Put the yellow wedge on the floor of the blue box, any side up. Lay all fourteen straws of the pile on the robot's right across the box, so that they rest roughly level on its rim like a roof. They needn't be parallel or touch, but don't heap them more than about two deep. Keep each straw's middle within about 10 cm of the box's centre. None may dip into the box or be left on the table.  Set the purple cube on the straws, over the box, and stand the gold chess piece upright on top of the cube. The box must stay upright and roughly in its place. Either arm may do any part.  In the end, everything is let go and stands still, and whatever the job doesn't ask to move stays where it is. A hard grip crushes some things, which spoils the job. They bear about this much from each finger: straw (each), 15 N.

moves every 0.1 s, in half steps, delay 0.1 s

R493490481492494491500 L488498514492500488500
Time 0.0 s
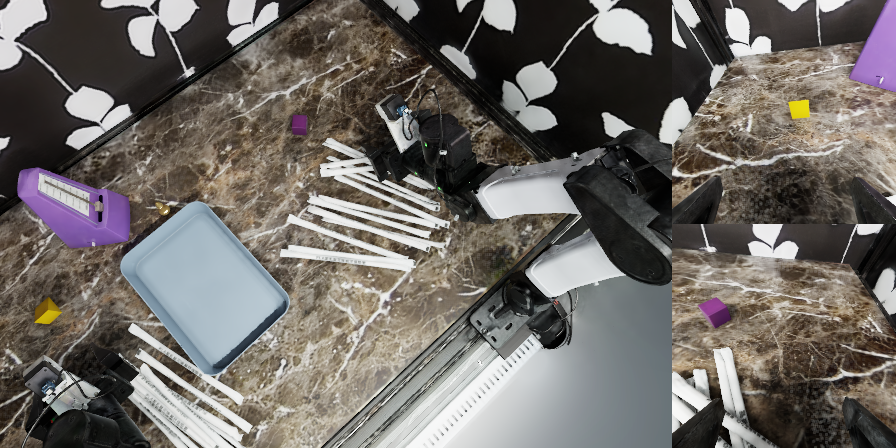C572 R525677351447551568577494564093 L394682243426546549562520576092

R487480463486488480500 L475496526487500476500
R479466445479480472500 L462490541480500465500
R471456436477476465500 L461490546477500456500
R478474424471476457466 L465512535469500447466
R489498414466476450466 L472538526461500441466
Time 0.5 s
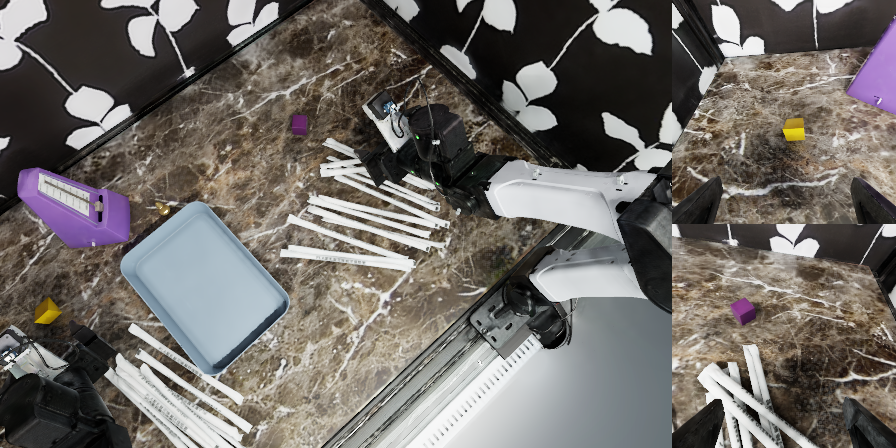C572 R520671346446559560571493570093 L388676251431554548565517574092

R497510408464476446481 L479556519459500437482
R501508409464476446500 L484556515458500435500
R500504408466476447500 L484550515461498438500
R498508409466476447500 L484542515461498438500
R502516405467476446500 L491542511464498440500
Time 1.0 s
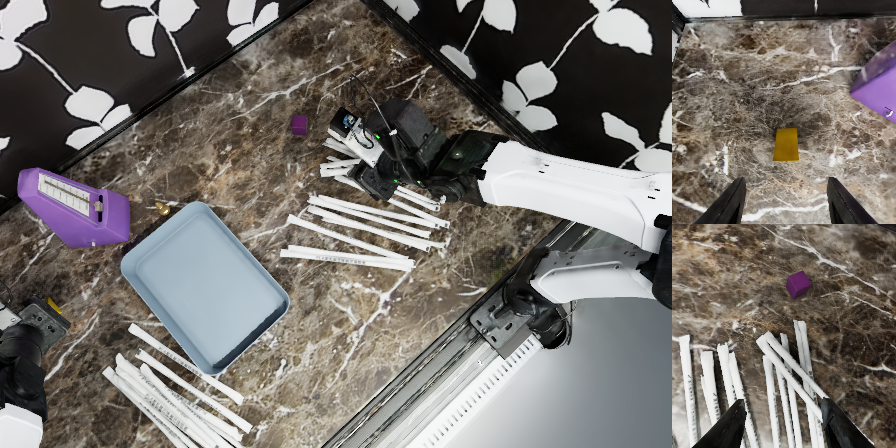C572 R512666332454580539555491583059 L379676261451580536570511571058

R504516406467476446500 L495542503464498443500
R504512406468478449500 L512538486472498455500
R504508412469480450500 L523532473478498468500
R512506434476486461500 L529526466484498479500
R515504439477488465500 L518514476490498487500
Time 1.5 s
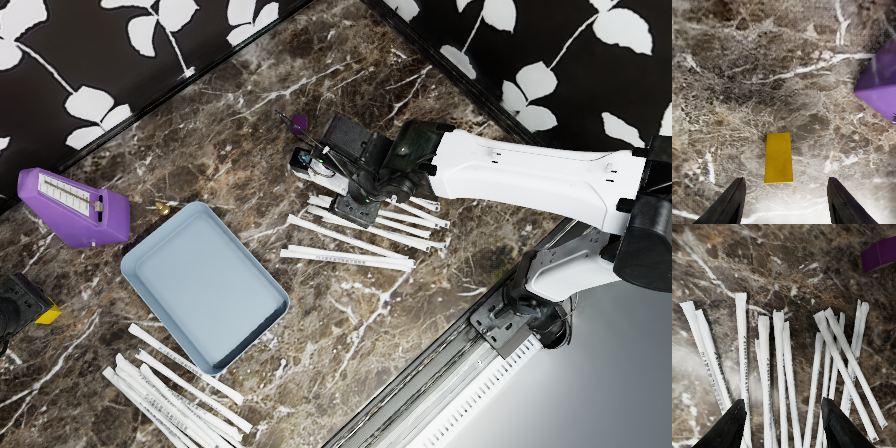C572 R504667316477596515535494593059 L376680266474594522572504569058

R515500445479490469500 L507508485495496490500
R507498443479488472500 L502506488497496492500
R506498447481490476500 L499504492498496496500
R512498461486494480500 L497502495
R513496466487496484500 L500504497
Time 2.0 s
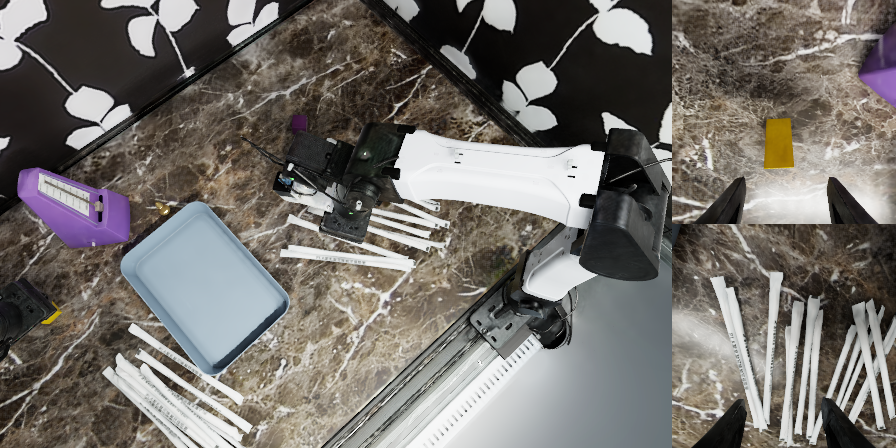C572 R502668308490599505527498596059 L378680264478596519571503570058

R510496469487496484500 L500504500
R506496468489494485500
R503496469489494485500
R506496468487494484500
R506494468487494484500
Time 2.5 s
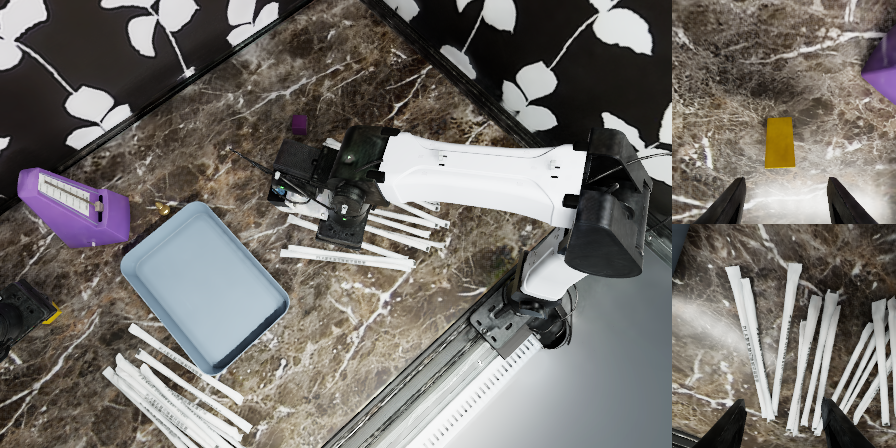C572 R501668305495600500524501597059 L378681263478596518571503571058

R509496474490496487500
R513496479492496488500
R514496483493498489500
R512496486495498490500
R510496488495498493500
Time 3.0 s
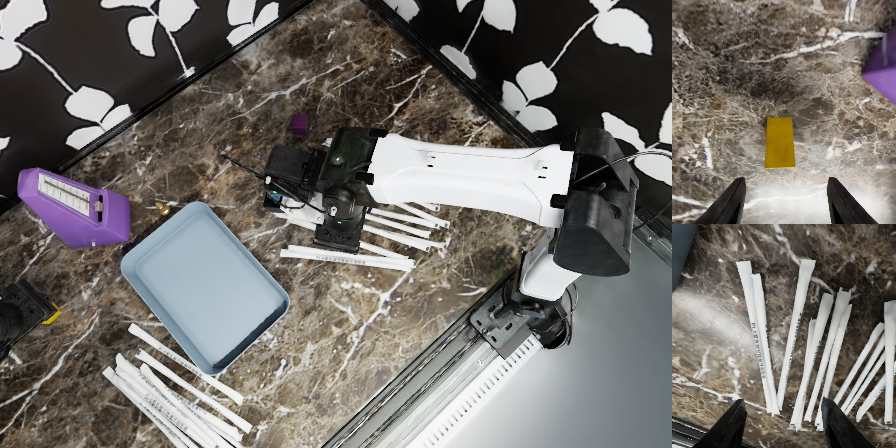C572 R501668303499600498523502597059 L378681263478596518571503571058

R510496488495498493500
R508496488497500495500
R505498491
R504500495
hold
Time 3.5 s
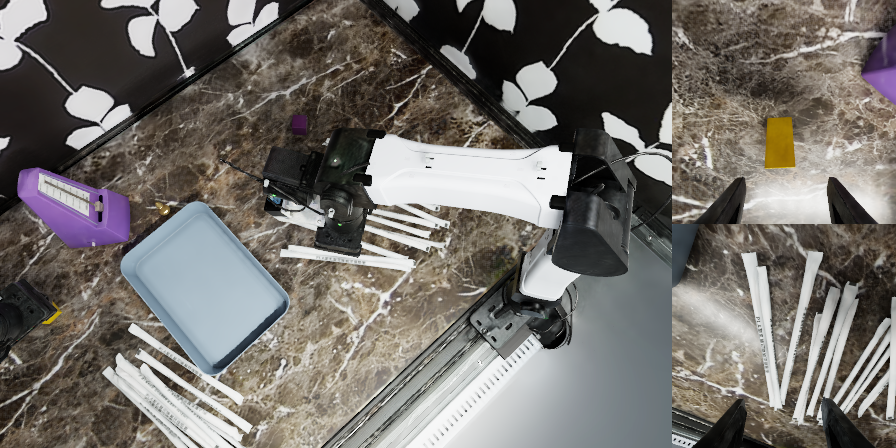C572 R502668301501600496522503597059 L378681263478596518571503571058

hold
hold
hold
R505526497500500500505 L488518505500496500500
R509550492500500500505 L477534509500488500500
R513570490 L475550510500490500500
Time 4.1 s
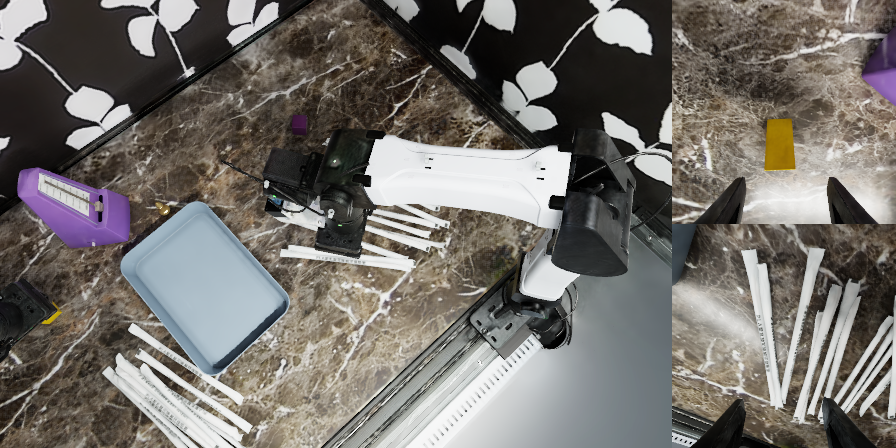C572 R502669301502600496523504597062 L378682264478596518570503571058

R509568489 L479548506500492500500
R498556493500500506500 L485536503500494503500
R494548495502500507500 L486526501502496504500
R495540496502500507500 L490524497
R497536497 L494530492
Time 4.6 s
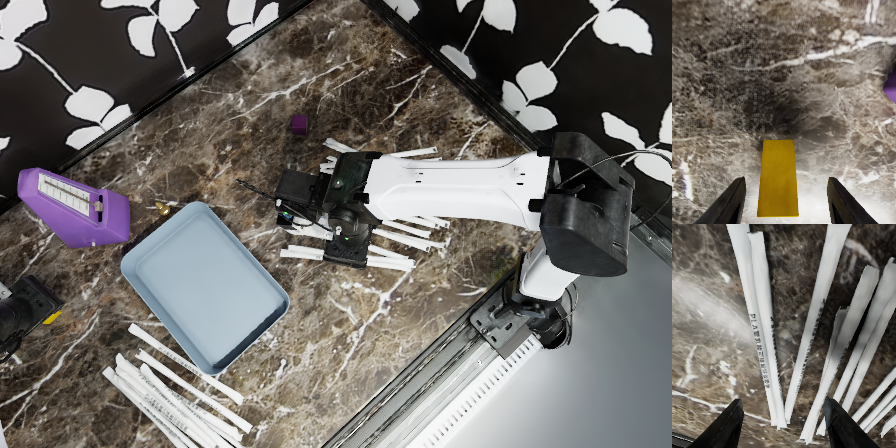C572 R505679299504600495523504597063 L375689266478596518568502573058

R496530499 L496530489
R496528499 L498530487
R498530499 L498528490
R503530497 L499528489
R504530495 L499528489
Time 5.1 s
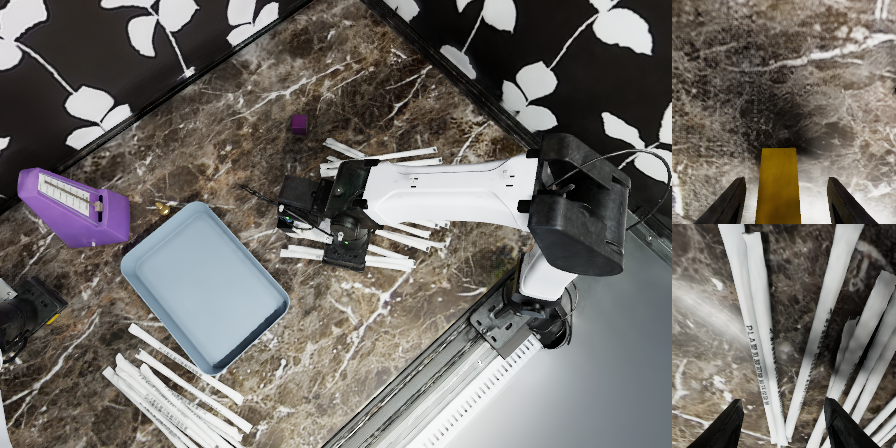C572 R504684299502600496523504597063 L375693267477595519568502573058

R503522497 L500524487
R503516497 L499518489
R503512497 L499514489
R505512497 L500512487
R505512497 L500512487
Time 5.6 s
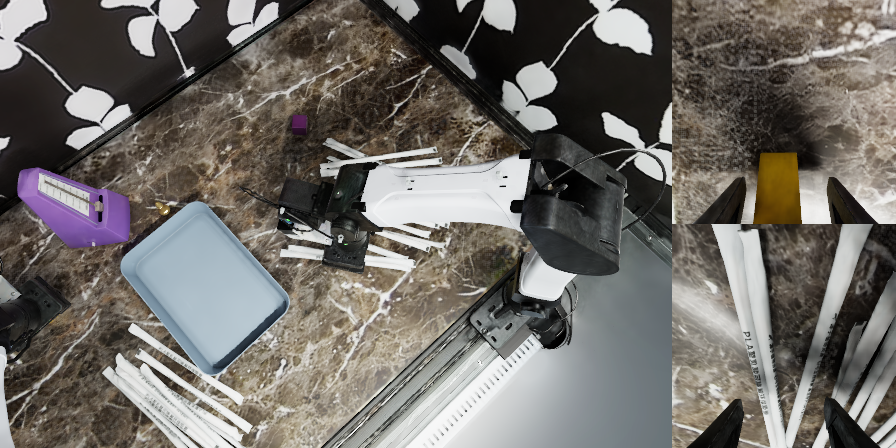C572 R504686299501600496523504597063 L374695267477595519568502573058

R508512497 L500512487
R505508497 L500510487
R501504498 L499508492
L501504496
hold
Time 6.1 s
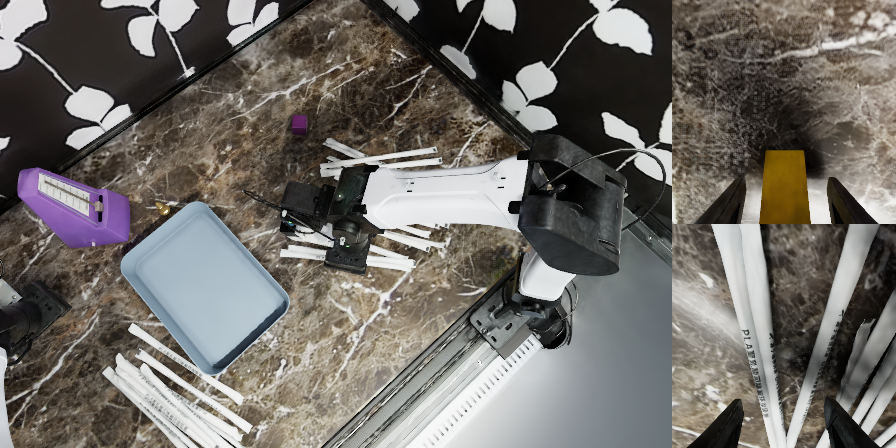C572 R505687299502600496523504597063 L374696265477596518568502574058

hold
hold
R502502501 L503500500498500499463
R503502503 L503500500498500499463
R503508503 L503500500500500500481
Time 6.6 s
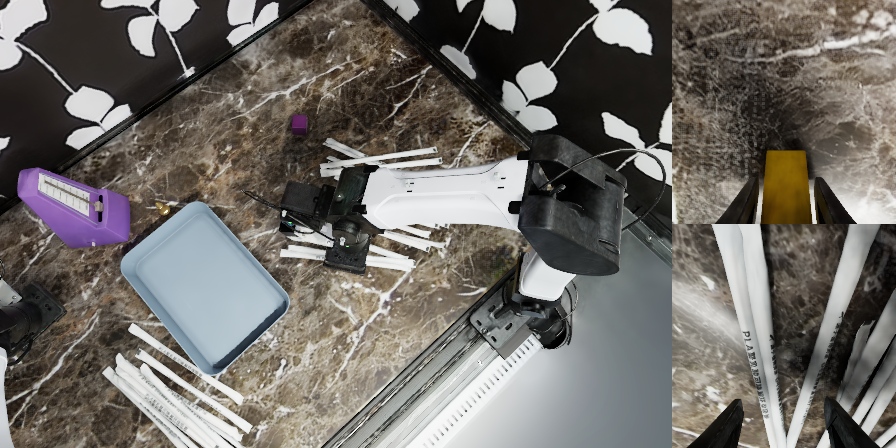C572 R505687299501600496523504597063 L374696265477596518567503574034

R503514503 L503500500500500500494
R502518504 L503500500500500500494
R500518503 L502500501500500500494
R499518504 L503500500498500499504
R499516504
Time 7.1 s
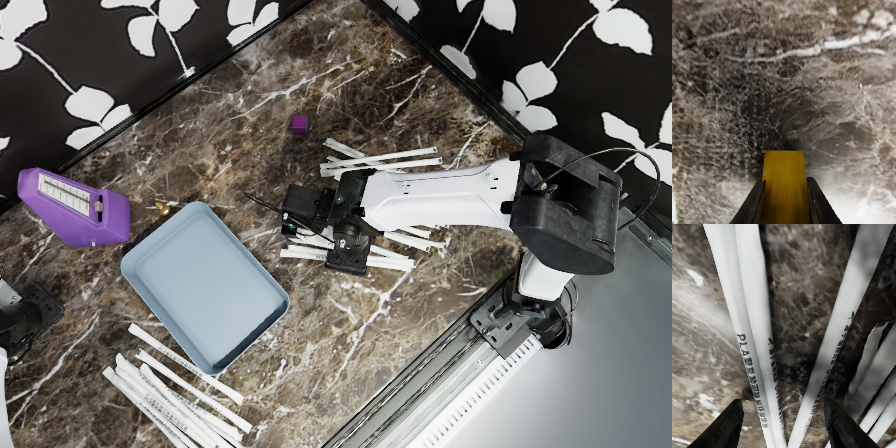C572 R505690299502600496523504597063 L374696265477596518567503574028

R496510505
R499506504
R498502506
R499502504
R499502504
R496502505
R496502505
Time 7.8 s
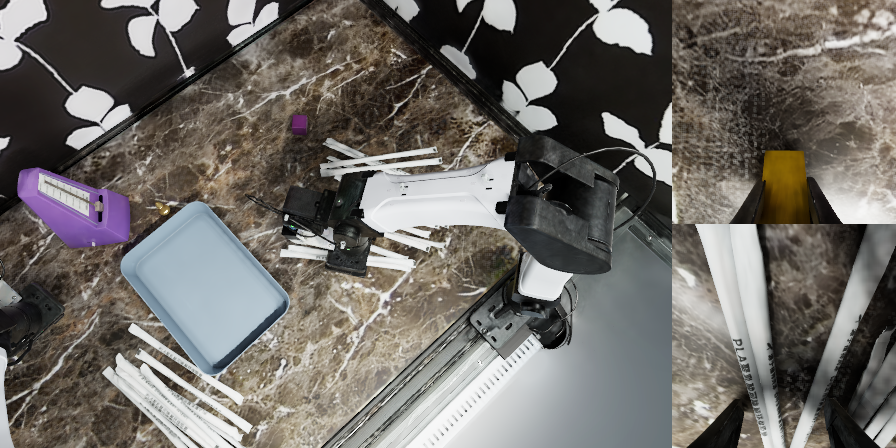C572 R505691299502600496523504597063 L374696265477596517567503574028

R498502506
R497502503
R496502505
R498502506
R499502504
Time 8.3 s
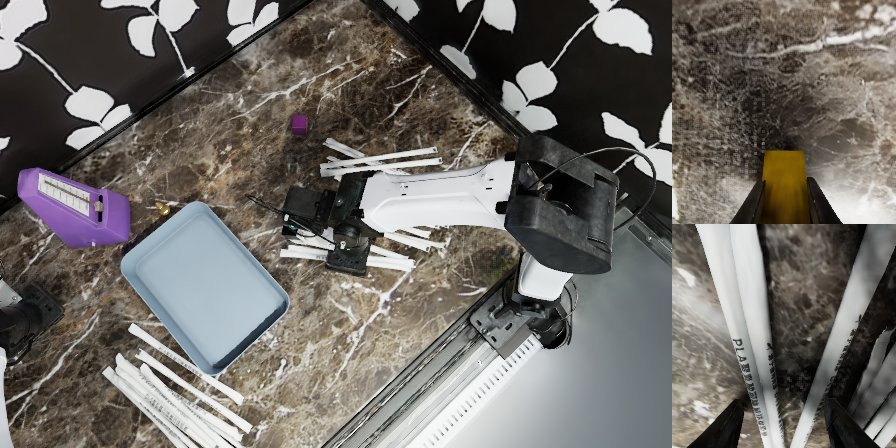C572 R505691299502600496523504597063 L375696265478596517567503574028

R499502504
R496502505
R496502505
R496502505
R496502505
R496502505
R496502505
R499502504
R496502505
R496502505
R498500506500500500460 L501476498502508501500
R497498503500500500460 L505454494502518501500
R499498504500500500473 L516426493503530500500
R499498504500500500494 L526400491503538500500
R500498503 L526386491506536502500
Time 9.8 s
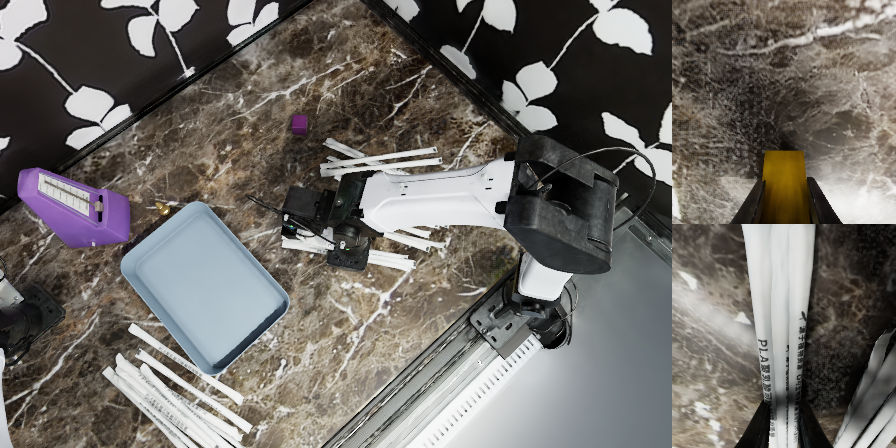C572 R505691299502600496523504597021 L376696264480597516573504569028

R500498503 L540374500509542505500
R500498503 L556378508510546506500
R500498503 L553400509509540505500
L566422515509538502500
L587442521507540501500
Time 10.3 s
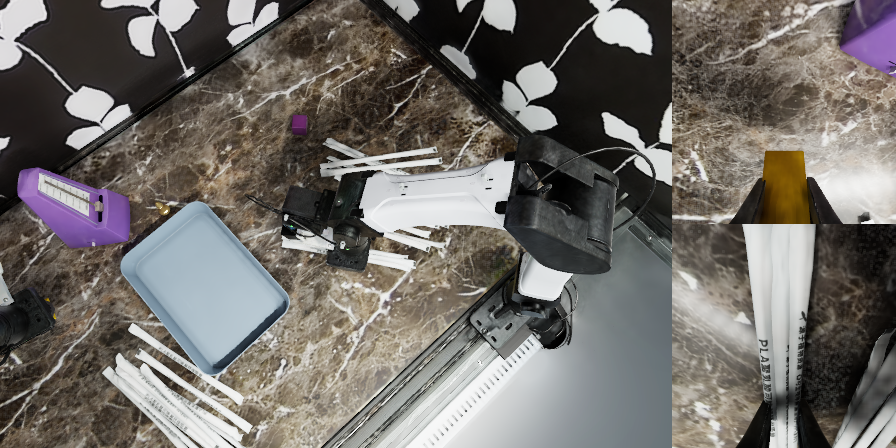C572 R505691299502600496523504597021 L380683263484597520584503553028

L596452524506542500500
L601456526506542500500
L598456530507542501500
L595460531509540502500
L595462536510540501500
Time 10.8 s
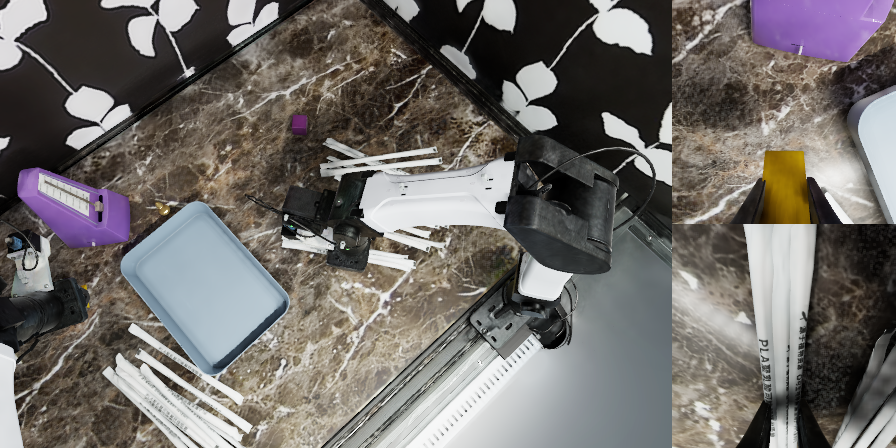C572 R505691299502600496523504597021 L396680269490597523595503530028

L591462541510540501500
L586460547510538501500
L583462550510540501500
L581464556510540501500
L576470559508538499500
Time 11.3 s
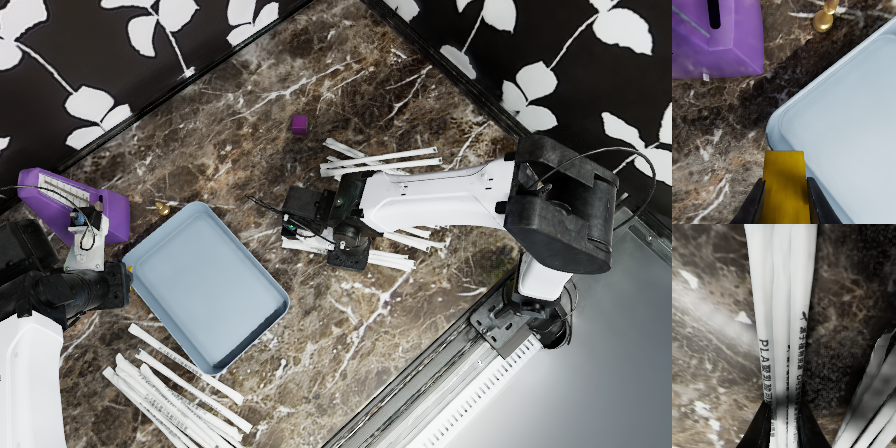C572 R505691299502600496522504597021 L411680278496597525600503507028

L570498557507538498500
L568526547504536495500
L555532534501530496500
L538532527505520497500
L523524522508514499500
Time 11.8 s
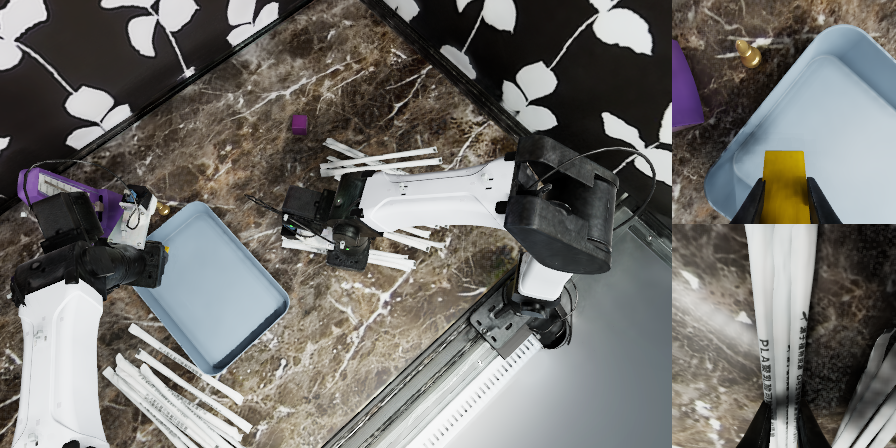C572 R505691299502600496522504597021 L422684287501597525599502487028

L513520519511508499500
L514526512507506498500
L515524507505506497500
L515520507505506497500
L513514506505506497500
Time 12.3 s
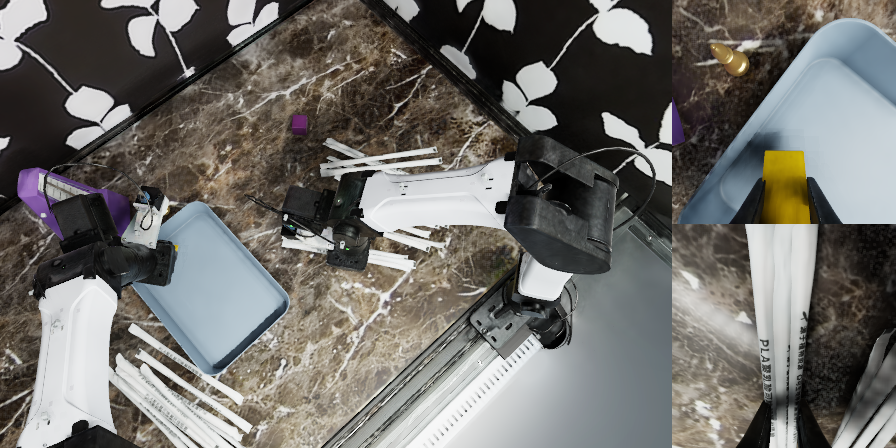C572 R505691299502600496522504597021 L422690289501597526599503485028

L513512506505506497500
L515514505505506497500
L514516502504506495500
L514514502504506495500
L514506502504506495500
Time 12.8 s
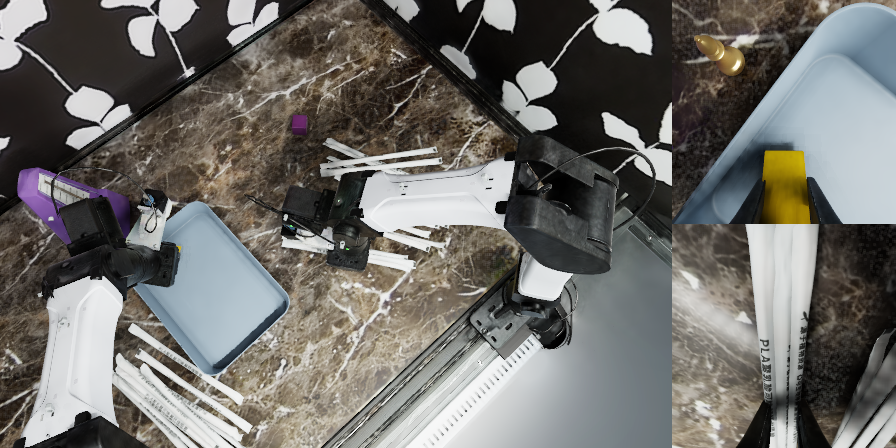C572 R505691299502600496522504597021 L422694289501596527599503485028

L514500502504506495500
L514496502504504495500
L514496502504504495500
L514496502504504495500
L513496500503504497500
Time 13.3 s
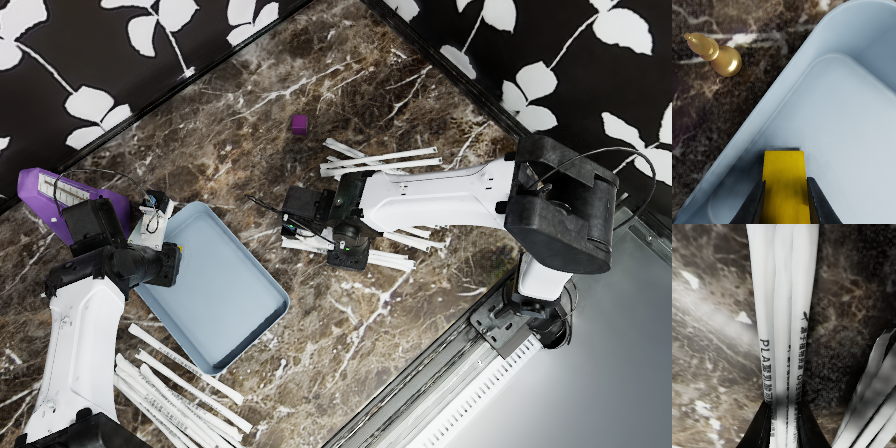C572 R505691299502600496522504597021 L423695290502596527599503484028

L510492501
L507492501
L503492500
L503492497
L503492497
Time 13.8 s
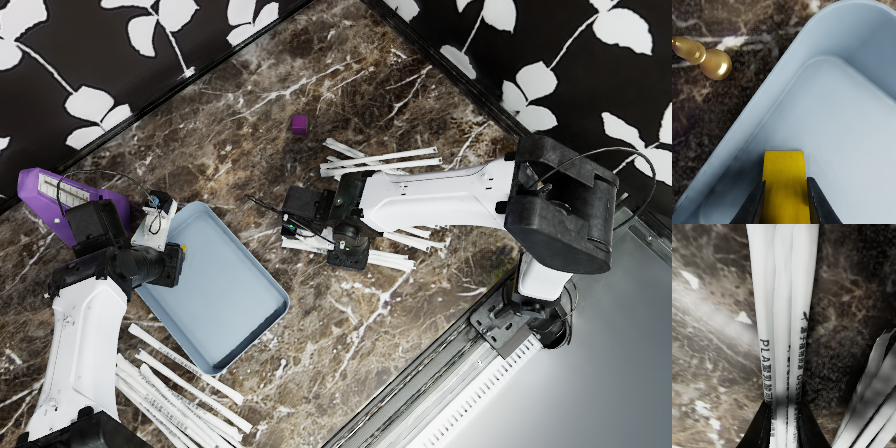C572 R505691299502600496522504597021 L424696290503596528598502483028

L503492497
L501492498
L501492498
L500492497
L498492499
L497492500
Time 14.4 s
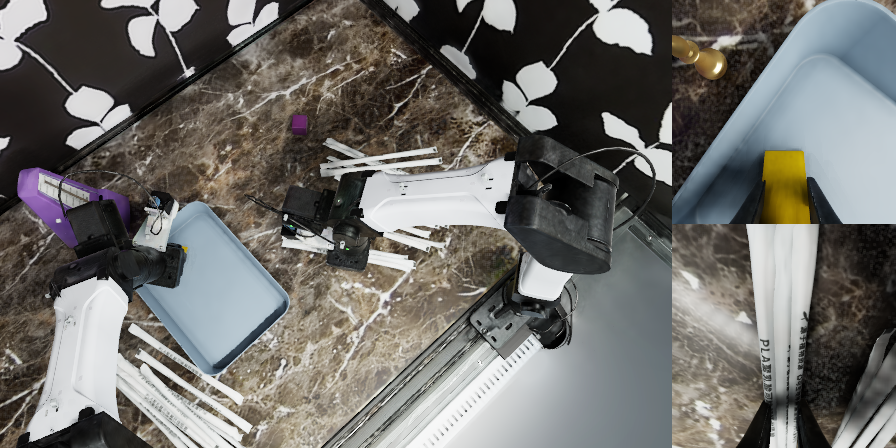C572 R505691299502600496522504597021 L425696290504596528598501482028

L496492502
L496494505
L496494505
L496496505
L496496505
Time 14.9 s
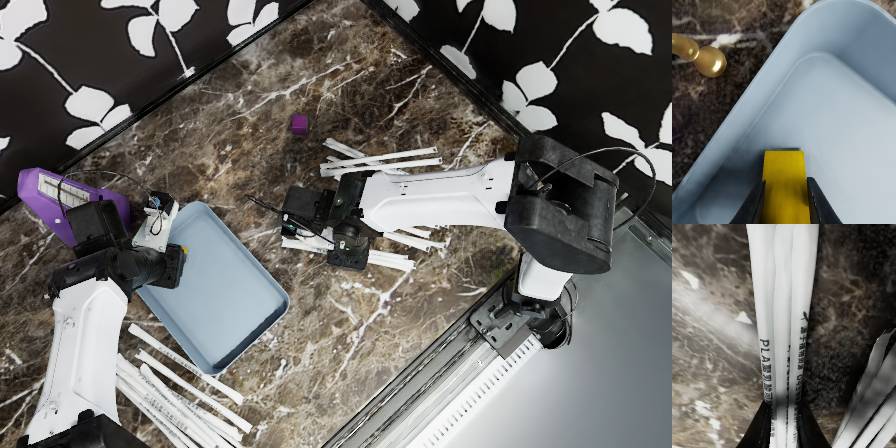C572 R505691299502600496522504597021 L425695289504596527598501482028

L496496505
L495498503
L496498505
R500476500 L496498505502500501516
R500450500500498500500 L496498505502500501516
R499410502510486503500 L496472505502500501510
R500380500520472507500 L496446505
R484388497526464506500 L491422492506500500500
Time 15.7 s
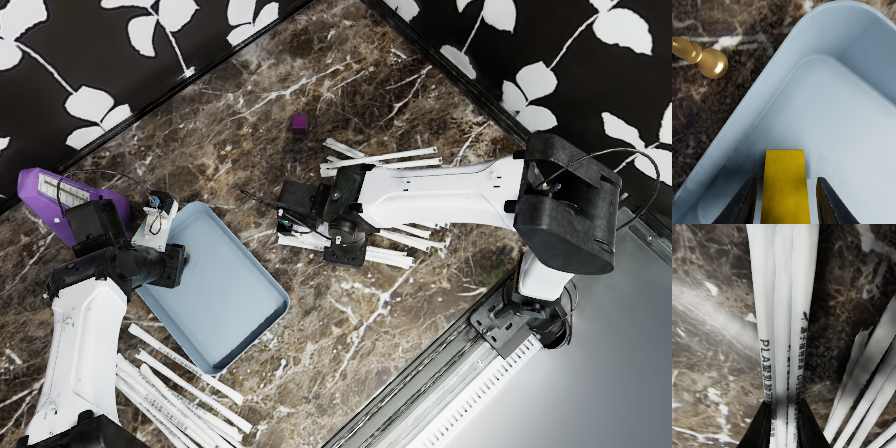C572 R503685299501600497521503598021 L424694290504596528598501482043

R468412491529460506500 L485412477507500498500
R467448493524466499500 L490424468
R460478495524470497500 L476452448504500495500
R443494496524472497500 L466476432502500494500
R426504495525470498500 L459492415501502493500
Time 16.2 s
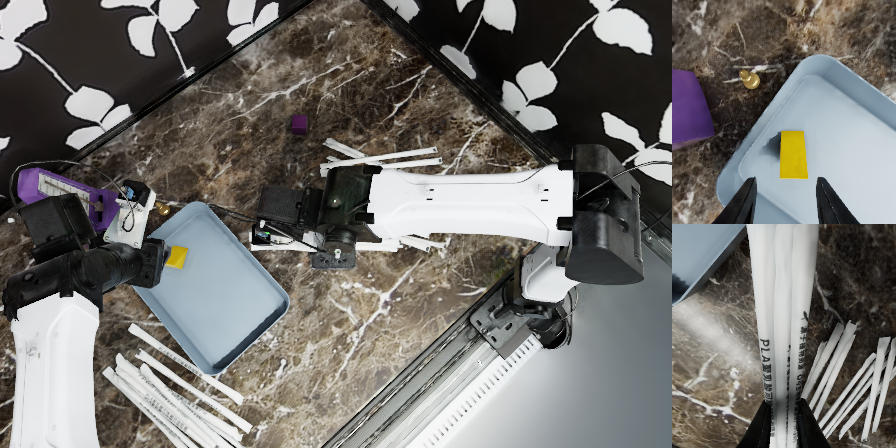C572 R494669297493599511500489599021 L422677288502594535598504483043

R446504496518478500500 L472502440500502494500
R442500498519478503500 L477502444502504494500
R433496498522476505500 L479502438502506494500
R413496494525472505500 L473500424504506493500
R436500492520478504500 L473498443504504495500
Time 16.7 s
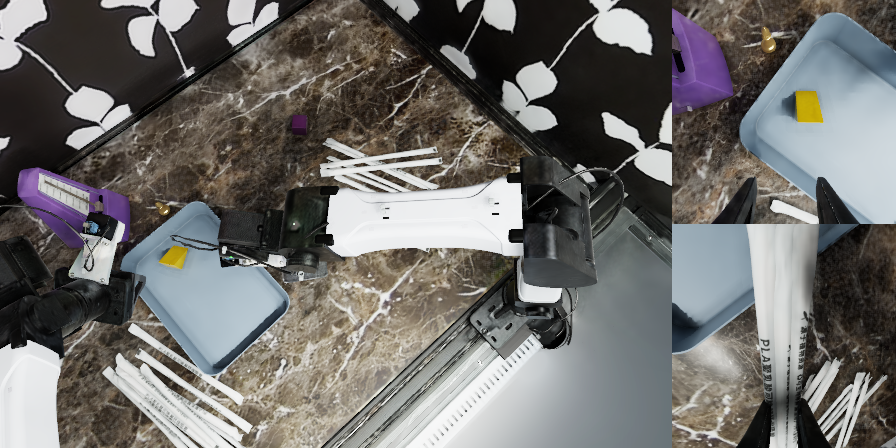C572 R481670294491598520485479597021 L414674275503593538599503484043

R434500494520478504500 L474498441504504495500
R432498497522476505500 L481502436505506494500
R410496494525472508500 L475502424505508491500
R434500494519478506500 L480504441504506493500
R433502493522476505500 L480502443504506493500
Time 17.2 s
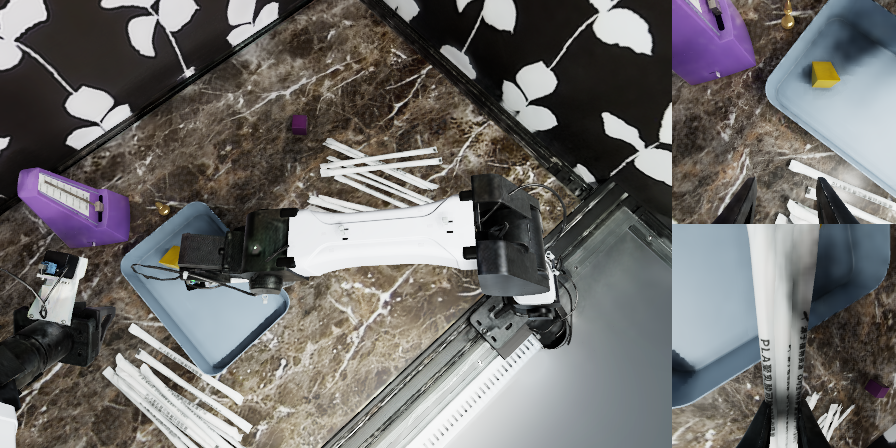C572 R467670292485595528472469591021 L405670263503590543599504485043

R426498495522476505500 L487504439503508490500
R407496492525472508500 L484502426503508490500
R400498488526470509500 L477500422503504490500
R404500486528468508500 L484500429505506491500
R408500488526470506500 L494504442505508488500
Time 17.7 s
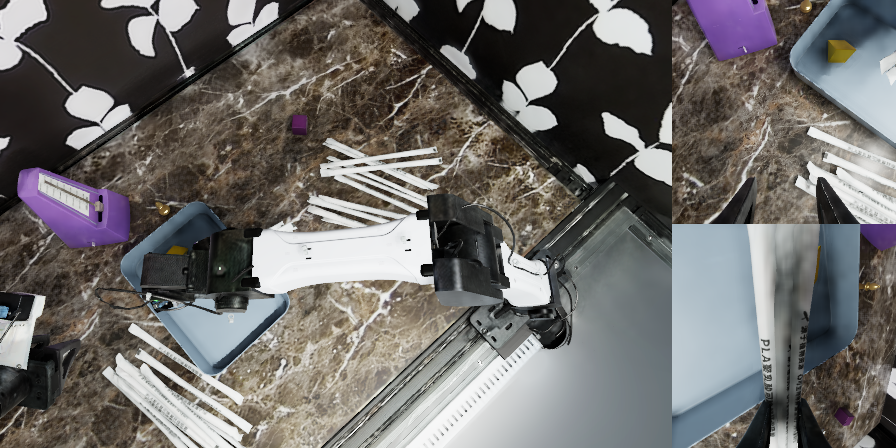C572 R452670289476591535460458582021 L396667251502588547599505486043

R433498493522476505500 L505508460502508488500
R444506495522478505500 L507510467502508488500
R454512495520480504500 L509508474502508488500
R449514496520480507500 L505506473503506490500
R450514491518482507500 L502506476503504490500
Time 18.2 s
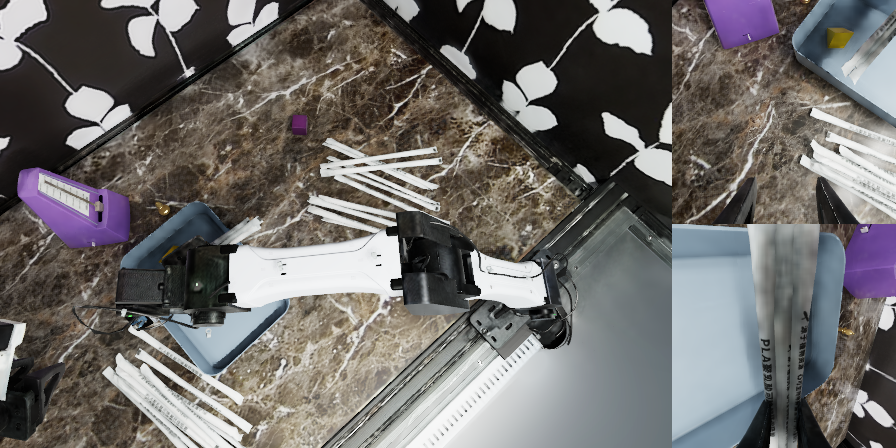C572 R441671287470587540450450571021 L394666244504587548599505484043

R460508492515486507500 L504506483502504491500
R468506494512490508500 L508506491502502491500
R477508496509492508500 L510506495501502490500
R481514497508494506500 L510506498501502490500
R490524497507494504500 L508506497501502493500
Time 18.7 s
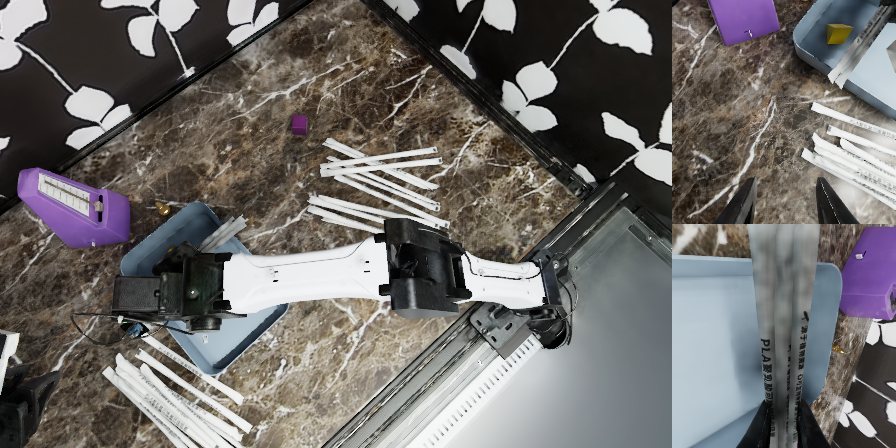C572 R436674286465584542445445563021 L393666242505587549598504483043

R494526498507496504500 L507506498501502493500
R494524498507496504500 L505506497501500493500
R493512496506496505500 L504506498500500494500
R490500497505498507500 L503508500
R490496497505498507500 L502508501
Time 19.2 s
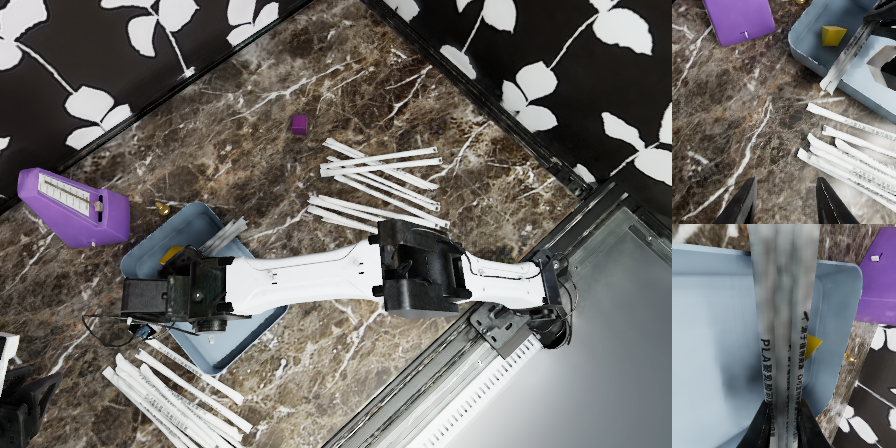C572 R436678286465583542444445561021 L394666241507586550598502482043

R493496496506498505500 L500508500
R493496496505498504500 L500508500
R495496496505500504500 L500506500
R495496496 L500506500
R498498496
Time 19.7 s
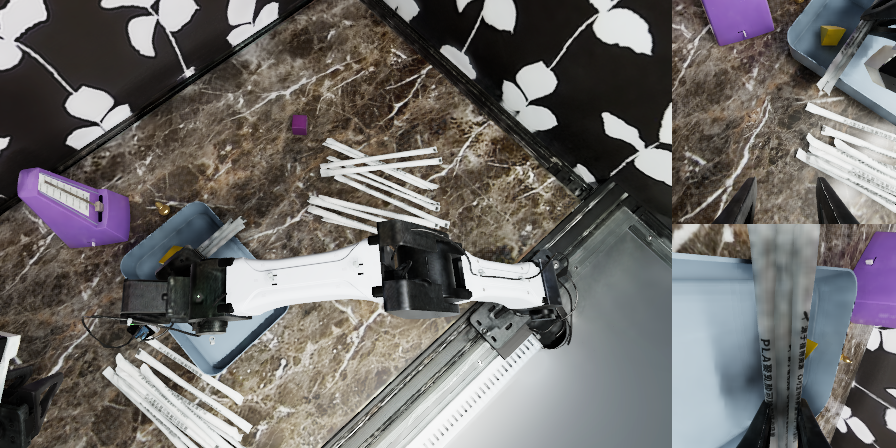C572 R435678286463582543444443560020 L394666241508586550598501482043

hold
hold
R500496503
R499496502
R500496500
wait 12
R500498500500500500511
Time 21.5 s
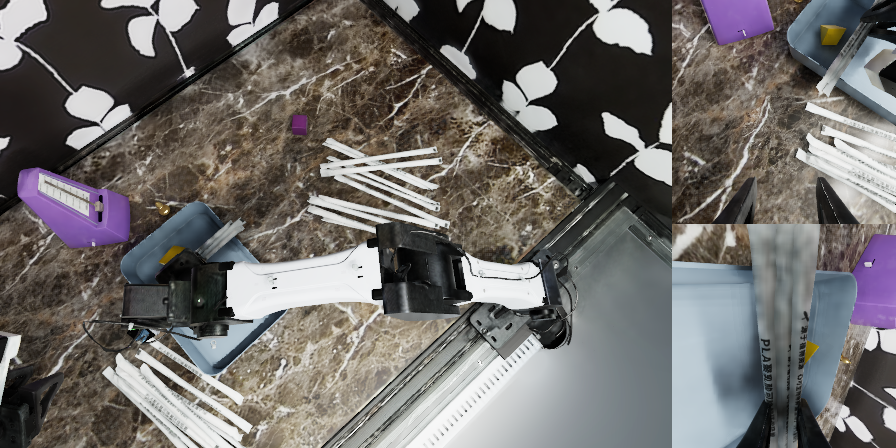C572 R435678286462581544444442560020 L394667241508586550598501482043

R500498500500500500511
R500496500500500500507
R500498500
R499496502
hold
